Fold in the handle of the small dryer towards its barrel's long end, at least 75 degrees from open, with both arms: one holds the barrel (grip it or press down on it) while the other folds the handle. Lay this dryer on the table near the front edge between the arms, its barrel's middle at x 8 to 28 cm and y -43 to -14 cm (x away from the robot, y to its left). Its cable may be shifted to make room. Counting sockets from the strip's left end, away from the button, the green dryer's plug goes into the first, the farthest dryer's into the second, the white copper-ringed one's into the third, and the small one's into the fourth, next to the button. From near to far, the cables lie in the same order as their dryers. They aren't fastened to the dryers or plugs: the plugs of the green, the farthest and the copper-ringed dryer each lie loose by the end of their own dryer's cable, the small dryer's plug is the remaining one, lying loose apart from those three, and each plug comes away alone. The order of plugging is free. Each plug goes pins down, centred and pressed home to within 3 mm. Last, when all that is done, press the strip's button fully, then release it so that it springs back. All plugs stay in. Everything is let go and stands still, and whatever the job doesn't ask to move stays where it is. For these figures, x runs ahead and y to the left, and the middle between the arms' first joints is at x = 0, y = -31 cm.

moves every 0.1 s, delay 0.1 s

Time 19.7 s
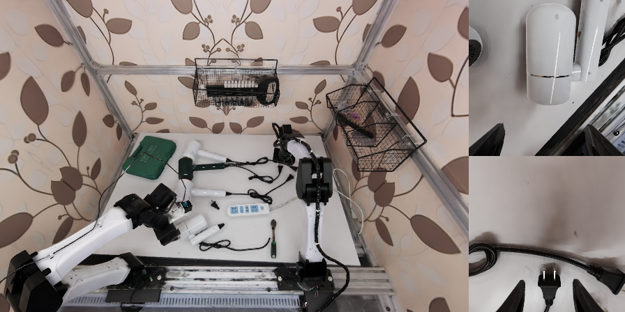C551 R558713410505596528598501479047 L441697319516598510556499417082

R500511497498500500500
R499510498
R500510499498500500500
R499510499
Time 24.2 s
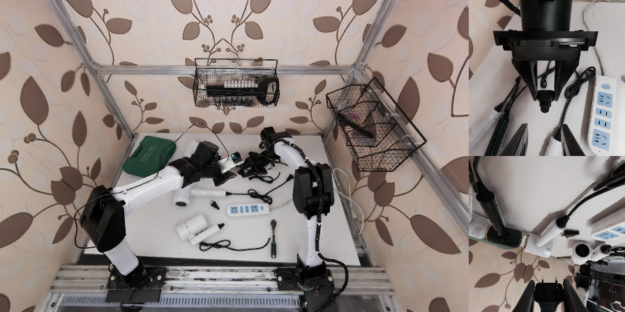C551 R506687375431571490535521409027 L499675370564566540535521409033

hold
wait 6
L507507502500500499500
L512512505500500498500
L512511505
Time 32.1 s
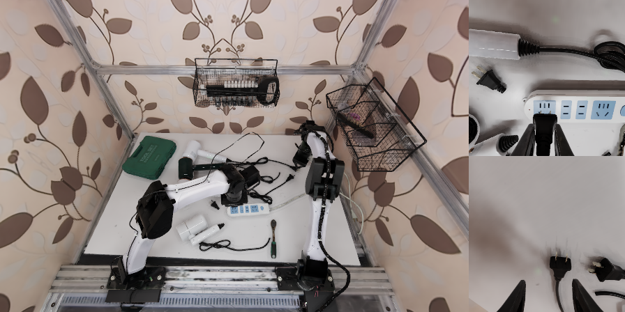C551 R580710406504599512446512417046 L499702348499599516600500508019

R500495501
R499495501 L500498501
R499495501 L500498502
R500495501 L500498502
R500495501 L500498502
R500495501 L501498501
R500495501 L501498501
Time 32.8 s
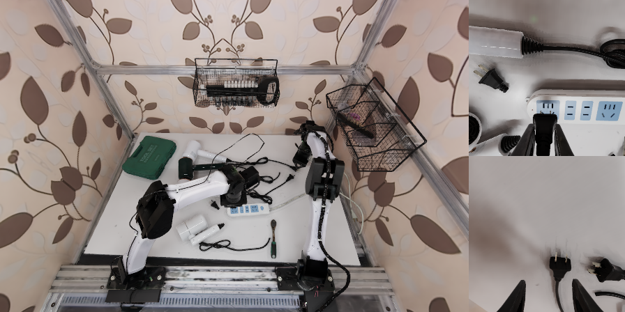C551 R580710406504599512446512417046 L498703348497599516600501509019

R499496501 L501498501
R499497500 L501498501
L501498501
hold
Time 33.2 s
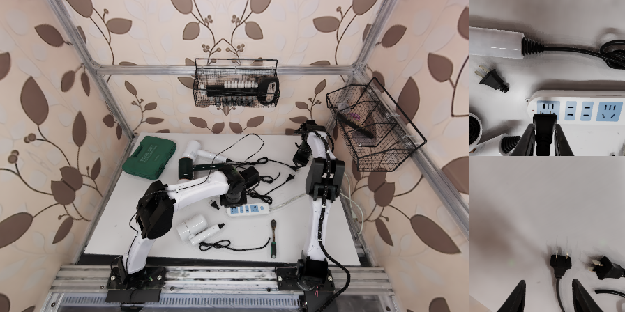C551 R580709406504599513446513417046 L498703348497599516600501509019

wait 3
R498509498497498500500 L502501500
R496517497496495500500 L503502500502500499490
R495518497495495500500 L503502500
R495523496494495501500 L503504500502499500490
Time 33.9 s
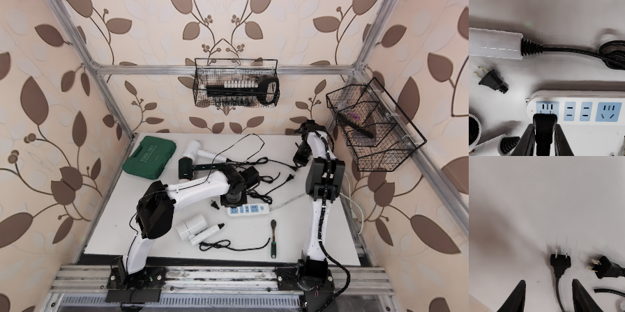C551 R580708406504599513446513417046 L498703348497599517600501508019

R494527495493496501500 L503503500503499499490
R494528496494497501500 L502503501503499499490
R494530495493497501500 L501503501
R494531495493497501500
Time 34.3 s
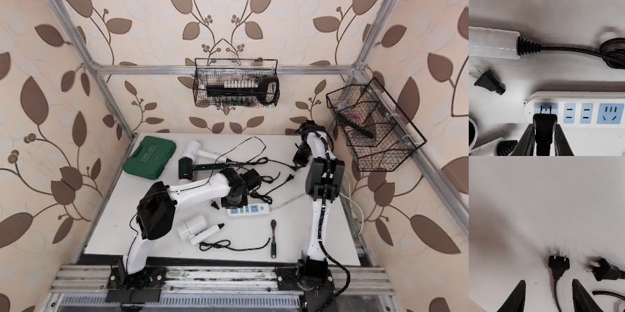C551 R580709406504599512448512416046 L498705347497598519600502508019

R494532495493497501500 L501498502
R495533494492498501500 L500498501
R495533494493500501500
R495533494493500501500 L500498500
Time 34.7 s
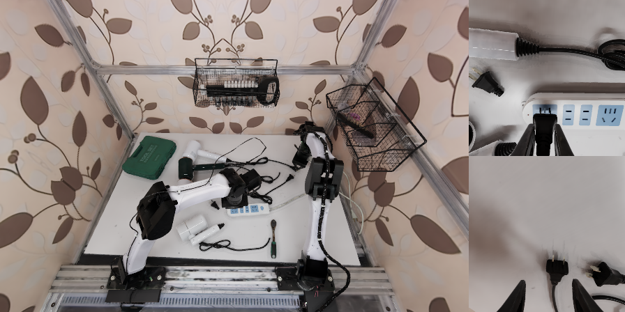C551 R580712405503599510448510415046 L499705348497598519600501508019

R495530495493500501500 L500497500
R495528495494500501500 L500497500
R495527495494500501500
R496523496495500501500
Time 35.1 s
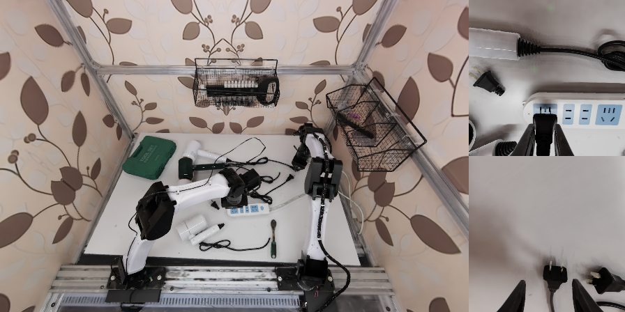C551 R580714405503600508448508415046 L499705348498598520600500509019

R496523496495500501500
R496523496495500501500
R496520496496500501500
R497512498
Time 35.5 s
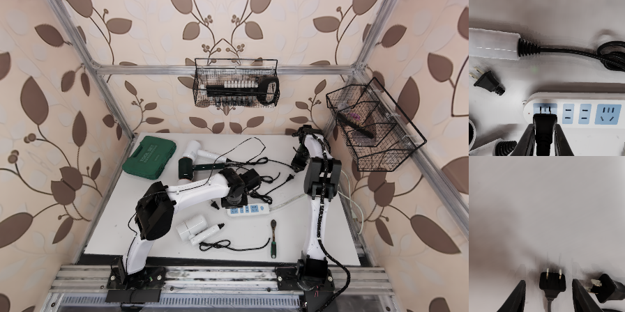C551 R579718404503600505448506415046 L499704348498598520600500509019

R498504499
hold
hold
hold
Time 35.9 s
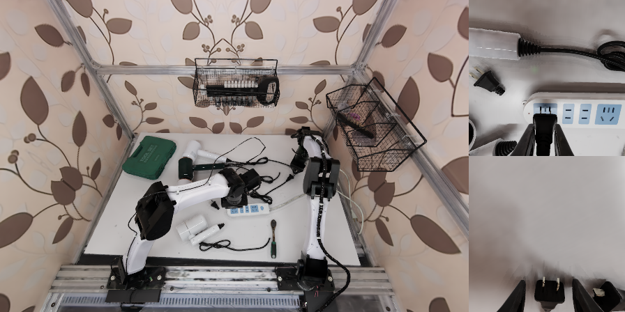C551 R579720404503600504448505415046 L499704348498598520600500509019

hold
hold
hold
hold
R501499501500500500472 L500504500499500501490
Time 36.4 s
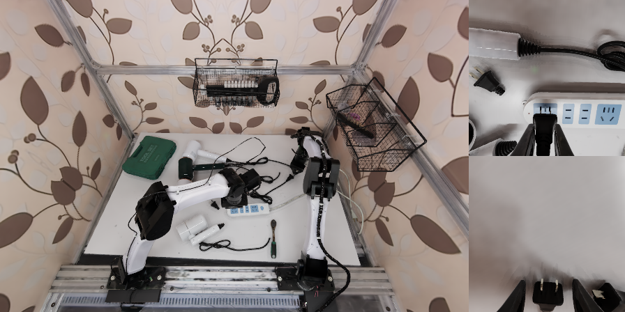C551 R578720404502600503448504415046 L499704348498598520600500509019

R501499501500500500472 L500508500498500502490
R501498501500500500485 L500510500
R501499501500500500492 L500513500
R501491502502499499492 L500513500
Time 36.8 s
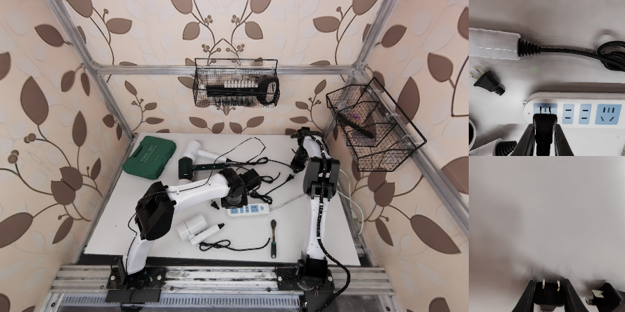C551 R578720404502600504448504415028 L499704348498598520600500509019

R501484503503498499492 L500513500
R501479504504497499490 L499513499
R501479504504497499490 L498513499498500502490
R501476505505498499490 L498511499
R501473506506499499490 L499508499
R501471506507499499490 L501503499
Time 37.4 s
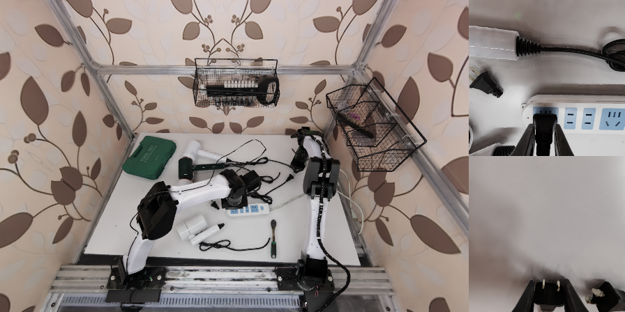C551 R578720404502600503448504415028 L498707348497598519600501509019

R501468507508500499490
R501467507508500499490
R501470506507501499490
R501475505506501499490
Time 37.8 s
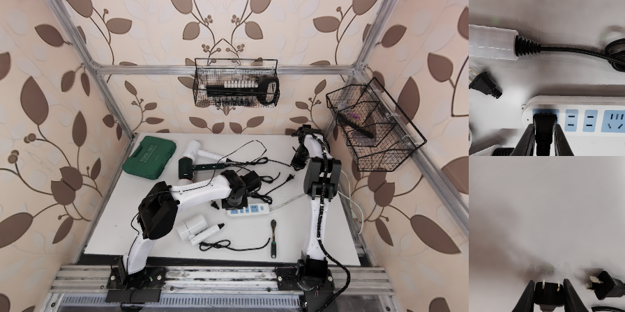C551 R578716405503600507448507415028 L498708348497598519600502509019

R501478504505501499490
R501479504505500499490
R501479504505500499490
R501479504505500499490
R501479504505500499490
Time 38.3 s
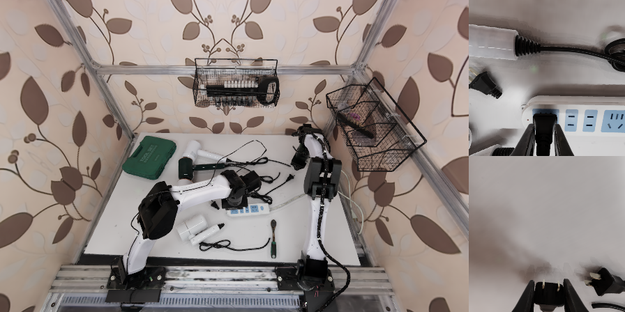C551 R578715405503600507448508415028 L498708348497598519600502509019

R501481504504500499490
R501489502
R500498501
R500503499
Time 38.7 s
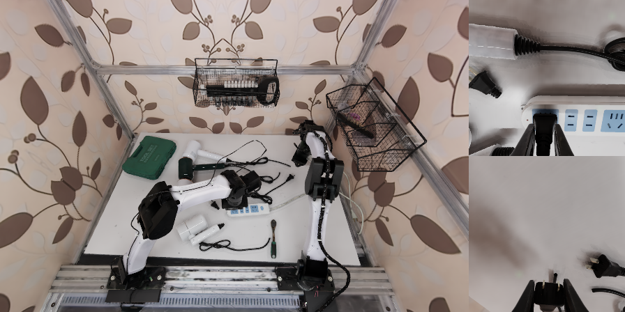C551 R579709406503599512448512415028 L499708348497598519600502509019

R500503499
R500503500
R500503500
R500503500
R501503500
R501503500
R501503500
R501503500
R501503500 L499511499500499500490
R500503500 L498523498499498500490
R500503500 L497528497
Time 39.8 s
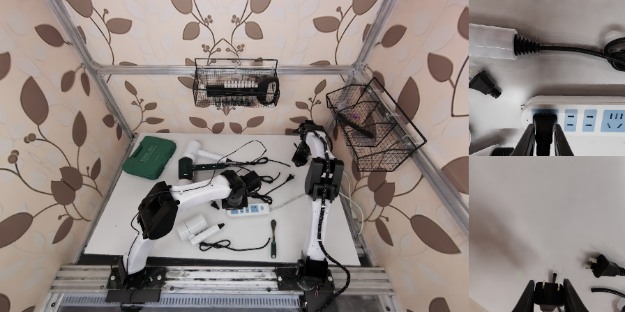C551 R579709406503599512448512415028 L499708348497598519600501509019

R500503500 L496530496498498502490
R500503500 L496523496498498502490
R500503500 L497514498
R500503500 L497514497498499502490
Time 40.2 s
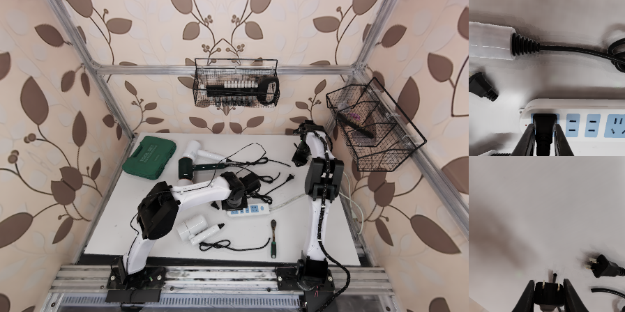C551 R579709406504599512448512415027 L499710348498598519600500509019

R500502500 L497514497
R500502500 L497514497
R500502500 L497514497498499502490
L497514497498499502490
L497514497
L497514497
L497514497
L497514497
L497513497
L497514497
L497513497
L497513497
R488495495502495505490 L498507499499499501490
R475491490503489510490 L500501500500500500490
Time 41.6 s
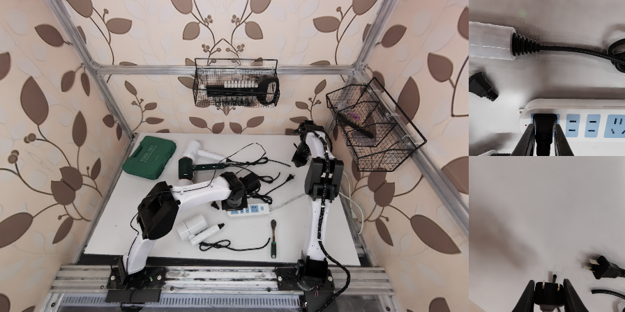C551 R579710406503599511448512415027 L499710348498598519600500510019

R453481481505480519490 L500500500500500500516
R436464478509473526490 L500500500500500500516
R424451478514468531490 L500488500500500500514
R418449477515466534490 L499474500
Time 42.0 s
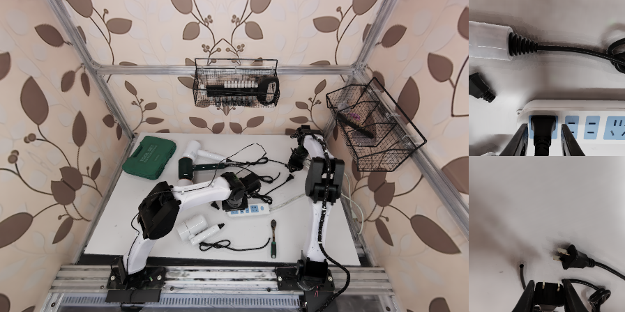C551 R567709399486599509461503408027 L499711348498598519600500510033

R415455473514464536490 L499458501
R414460470513464536490 L500447502
R413462466512464537490 L498445505506509498500
R412459465512465537490 L494448507511518498500
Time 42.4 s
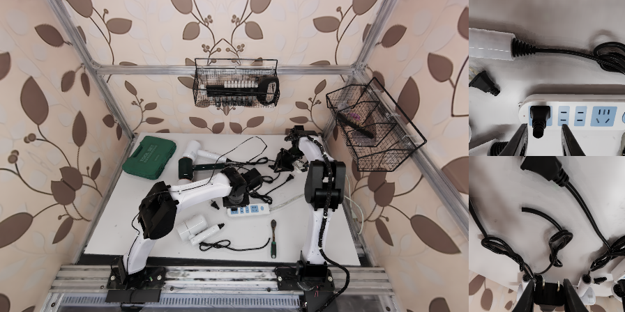C551 R543700390454588507491504400027 L501703349499598519600499509033

R413456465513466537490 L491452512517528497500
R415455464512467537490 L492451519523535495500
R429459466511472533490 L497451526527539492500
R442463470509477529490 L502452532529541491500
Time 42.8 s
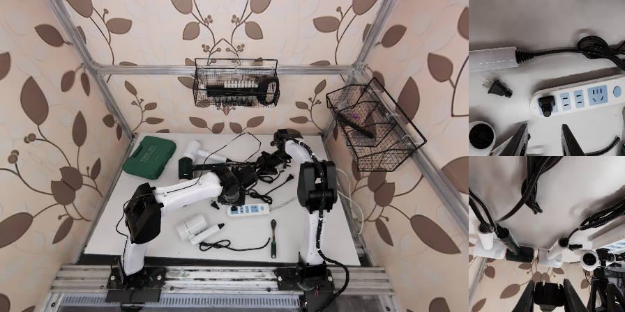C551 R517693381429570493523514404027 L498695348506596527599498483033

R466472480506486521490 L504453537530541490500
R483478487503492515490 L507453537531542489500
R494484492501497510490 L509452534531544488500
R497486494501498508490 L511450531531545487500
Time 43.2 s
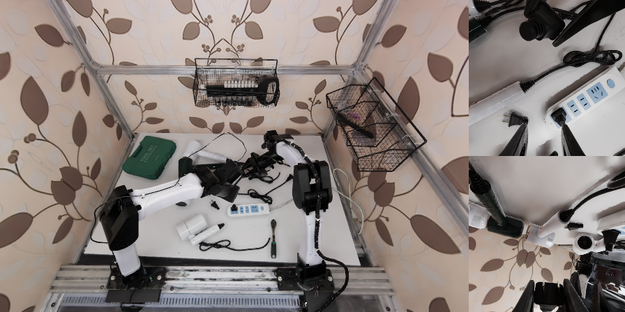C551 R506688376421559486534523409027 L495690356525589539585499447033

R498488495501499507490 L513448530532545487500
R498488495501499507490 L514447528532545486500
R498489495500499505490 L513449523529541487500
R499490496501499504490 L513451518527537488500
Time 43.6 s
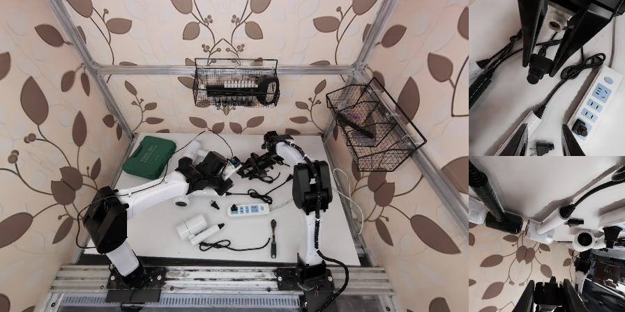C551 R505688375419556484534524409027 L495685365548578541559506419033

R499491498 L512456509522527490500
R500493499 L511462503517518491500
R501496499 L509467500512511493500
L506469500510506493500
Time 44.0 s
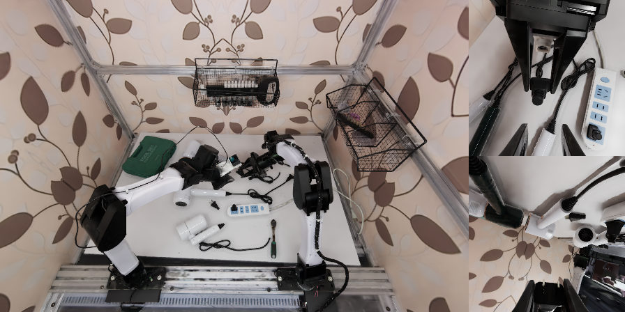C551 R504685375417553484534526410027 L497681368561570537539514409033

L504469502509504494500
L503470503508502494500
L502473502507502494500
L502481503505501496500
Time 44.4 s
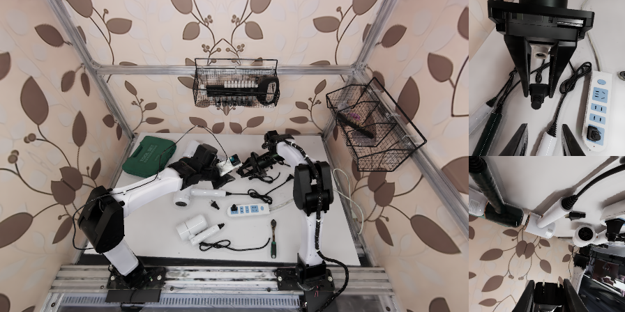C551 R505685374417553484534526410027 L498677367564567537536517408033

L501490503503500498500
L500499502
hold
hold
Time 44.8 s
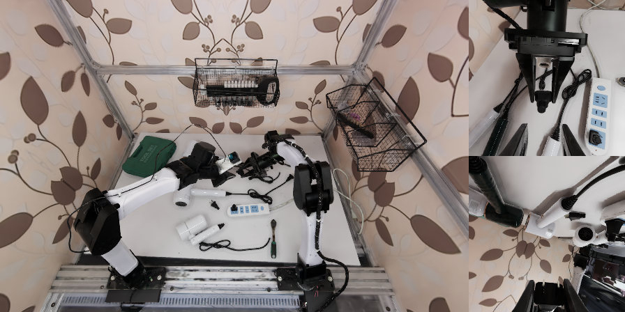C551 R505685374417553484534526410027 L498673368567563539536520409033

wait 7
L506506505499500499500
L512510508498501499500
L513511508
L514512507498502498500
L513510505498502498500
L513507504499502497500
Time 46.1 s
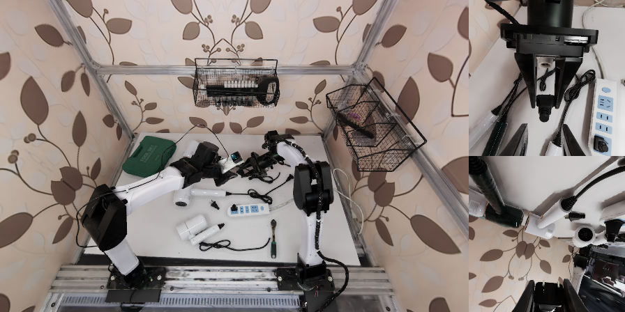C551 R505685374417554484534526410027 L500676370566564539535519408033

L513507503499502497500
L513507502498502498500
L512507501498502498500
L512508500498502498500
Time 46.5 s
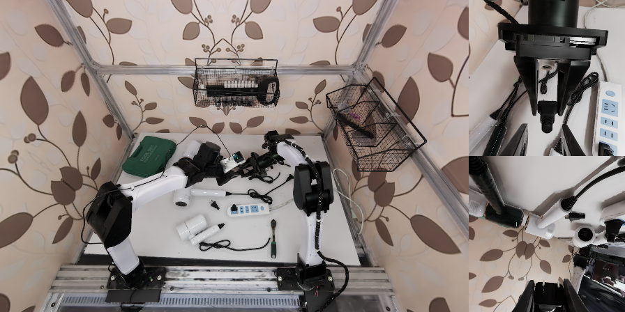C551 R505685374417554484534526410027 L502678372567563539536519409033

L512508500498502498500
L512508500498502498500
L510507499498502499500
L509504498498502499500
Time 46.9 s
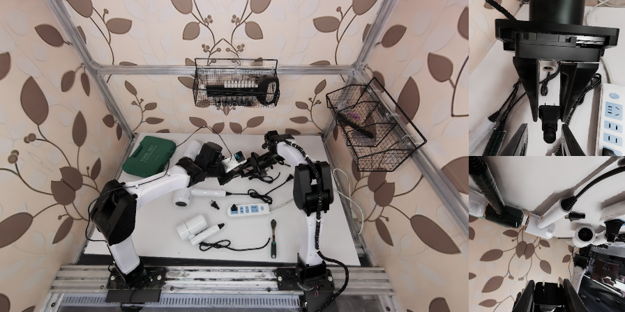C551 R505685374417554484534526410027 L503680374567563539536519409033

L508502497499502498500
L507502497
L506504496498502499500
L506505496498502499500
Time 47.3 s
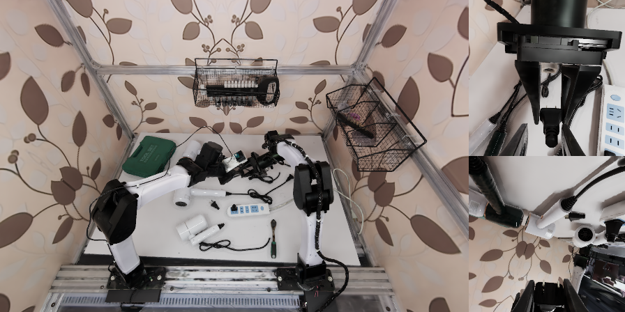C551 R505685374417554484534526410027 L504679374567562540536519409033

L505505496
L504504497
L503502498
hold
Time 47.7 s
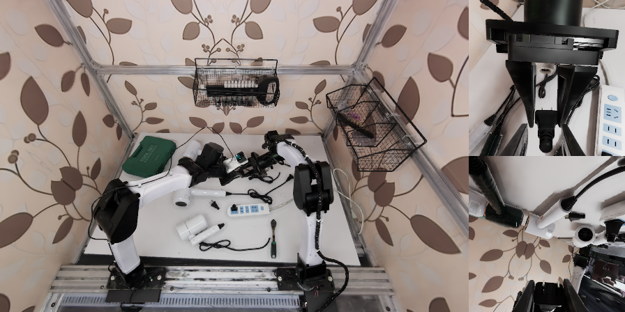C551 R505685374417554484534526410027 L505681374568563538535517408033

hold
hold
hold
hold
L500501499500500501487
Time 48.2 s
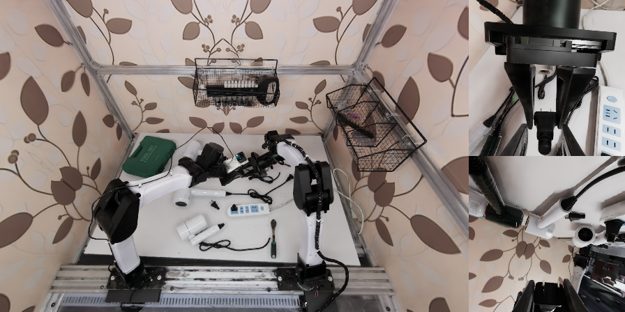C551 R505685374417554484534526410027 L505681373569562537535517408033

L500501498500500501487
L500501498500500500472
L499501499500500501479
L499501499500500500483
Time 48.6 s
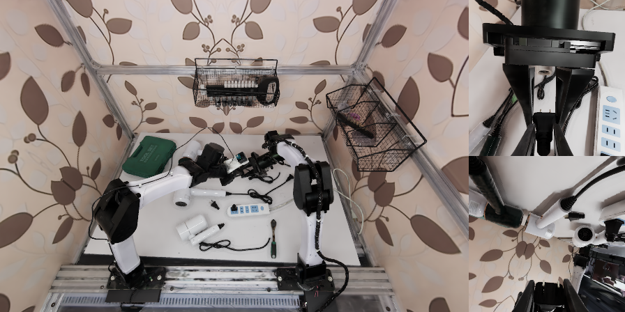C551 R505685374417554484534526410027 L505681373569562537535517408018

L499501499500500500483
L499501499500500500483
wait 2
R499500501500500500514
R499500501500500500514
R499500501500500500510
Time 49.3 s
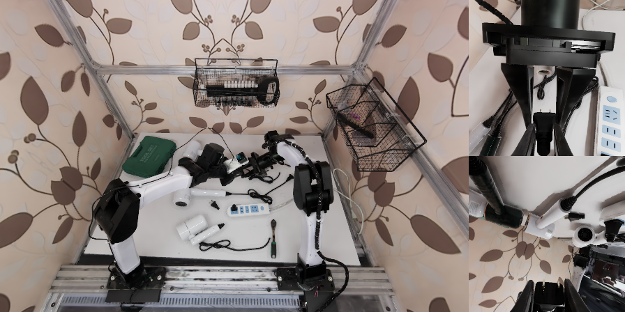C551 R505685374417554484534526410034 L505681373569562537535517408018

hold
L499498500
L499498500
L500498500
L500497500
R510495503501500497500 L498498494498501505490
R520491505502500495500 L496498487496502509490
R543494512506498485500 L498505474491505519490
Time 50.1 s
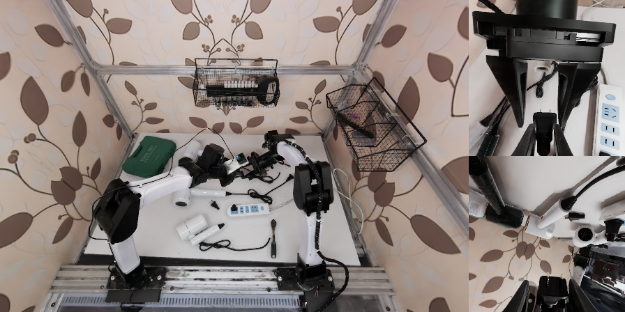C551 R506684375418555484534526410040 L505682372568564537534517408018

R562500517510497476500 L500515460487508527490
R575513520513495467500 L501531448483510536490
R579524514511493460500 L497547445480510542490
R580534512510492457505 L489562447479508545490
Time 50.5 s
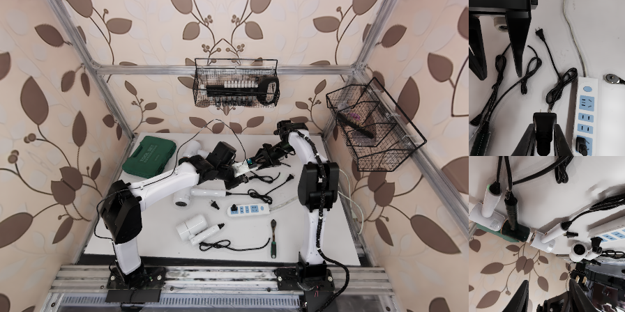C551 R523682384431572494538530413040 L511680362558578525523514404018

R582539514510492456505 L482566449480507546490
R584541517511492457505 L477560462485505537490
R586541522512493458500 L475550475489503528490
R583544524512493460500 L476530488494501518490
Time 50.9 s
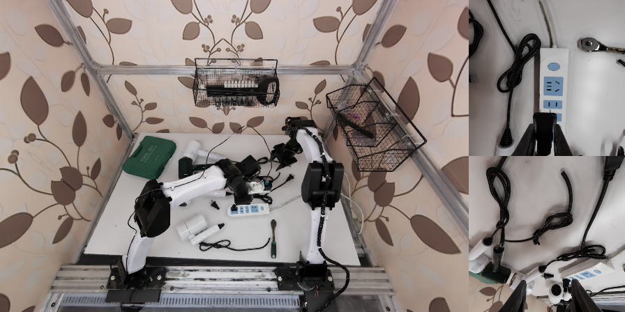C551 R545691389463593502553522418045 L513698347528596505510502401018

R579546524512493461500 L482514498497500511490
R561542521511494468500 L486507501499500508490
R545537518510495474500 L488506501499500507490
R528521515508496482500 L489505502500500506490
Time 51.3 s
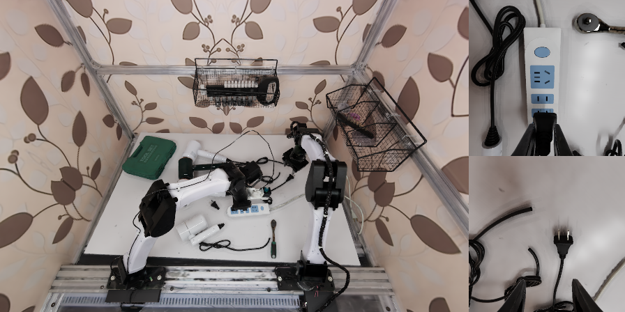C551 R565705393494599509562511422046 L511702345521598502509500400018

R517508513506497488500 L490505502500500506490
R511500510505497492500 L492505502499500505490
R508500506503498494500 L494504501499500504490
R507501503501498495500 L496503501
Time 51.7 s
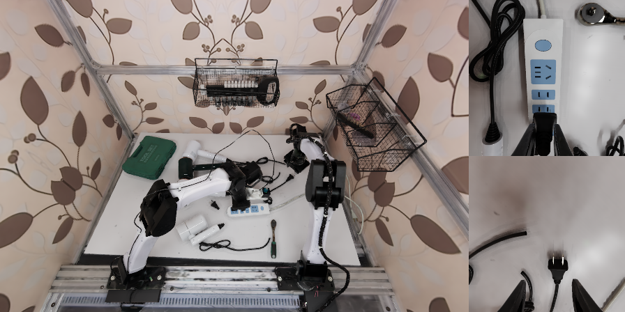C551 R569708396503599514564509424046 L509703345517599502509500400018

R506501500500499496500 L498501499
R504501500500499497500 L500499500
R503502499
R501502499
